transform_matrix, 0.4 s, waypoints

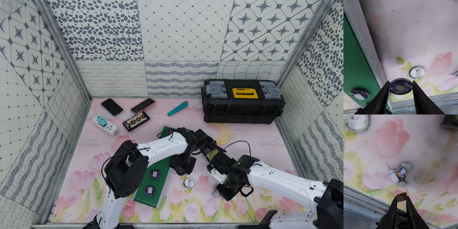R 147 -169 60, 0 1 -100, 62 -78 0, 16. L 246 14 62, -4 4 -100, -38 -92 -2, 43. Camera -111 59 887, 64 0 -77, 0 -100 0
right matrix: 0.784 0.621 0.004 0.147 0.621 -0.784 0.005 -0.169 0.006 -0.002 -1.000 0.060; gripper: 0.016
left matrix: 0.923 -0.384 -0.037 0.246 -0.383 -0.923 0.037 0.014 -0.048 -0.021 -0.999 0.062; gripper: 0.043

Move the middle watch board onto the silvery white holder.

right matrix: 0.897 0.443 -0.002 0.133 0.443 -0.897 -0.006 -0.177 -0.004 0.004 -1.000 0.060; gripper: 0.011
left matrix: 0.940 -0.342 -0.008 0.213 -0.342 -0.940 0.002 -0.016 -0.008 0.001 -1.000 0.070; gripper: 0.032
